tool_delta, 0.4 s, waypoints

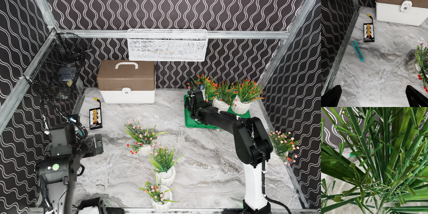R 215 780 676, 20 54 82, 98 -4 -21, 91. L -280 634 346, -12 71 70, 98 0 17, 100. Camera 894, 1 77 63, 100 -1 0

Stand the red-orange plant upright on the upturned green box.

R490503518498508505494 L500500500500500500501
